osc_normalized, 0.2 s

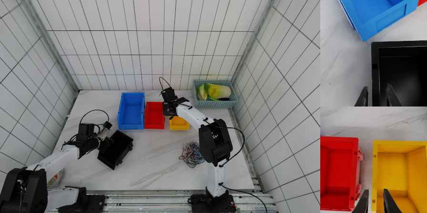R 465 -124 120, 54 -1 -84, 0 -100 1, 24. L 296 222 68, 52 -36 -78, -55 -84 1, 26. Camera -112 -56 878, 63 0 -78, 0 -100 0

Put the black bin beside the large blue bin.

[-0.073, -0.046, 0.075, -0.011, 0.000, 0.000, 0.40, 0.000, 0.000, 0.000, 0.000, 0.005, -0.006, 0.74]
